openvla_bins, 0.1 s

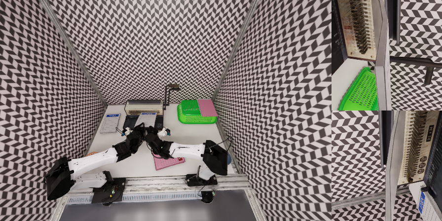R -104 119 769, -31 -54 79, 2 82 57, 2. L -157 110 775, 14 -55 82, 1 -83 -56, 35. Camera 883, 0 -65 -76

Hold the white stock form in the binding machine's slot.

128 128 128 128 128 128 0 128 128 128 128 128 128 101
